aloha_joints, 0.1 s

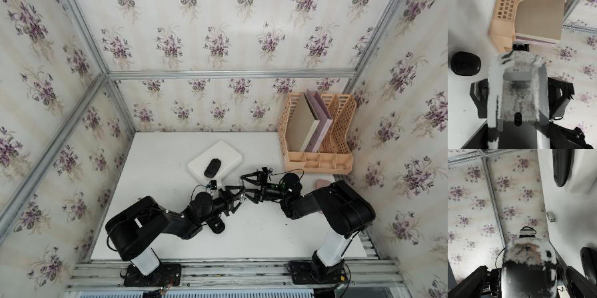R joints 21 103 28 71 -54 97, 296 -39 159, 26 97 -4, -18 1 -98, 84. L joints -47 95 25 65 13 -98, 253 -29 163, 49 -87 -9, 19 0 98, 56. Camera -127 49 895, 64 -1 -77, -1 -100 0
[-0.827, 1.654, 0.433, 1.128, 0.227, -1.715, 0.62, 0.362, 1.803, 0.493, 1.232, -0.938, 1.694, 0.93]

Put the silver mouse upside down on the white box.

[-0.766, 1.509, 0.386, 0.970, 0.241, -1.594, 0.43, 0.301, 1.757, 0.440, 1.220, -0.996, 1.670, 0.94]
